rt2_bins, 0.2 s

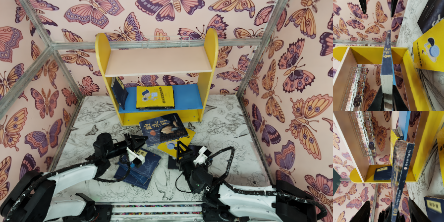R 222 -104 208, 95 32 1, 0 2 -100, 54. L 269 50 194, 43 -89 -12, -10 8 -99, 13. Camera -130 -55 882, 64 0 -77, -1 -100 -1

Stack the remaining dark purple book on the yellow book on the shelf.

0 129 136 125 126 128 129 110 131 133 127 127 129 132 255
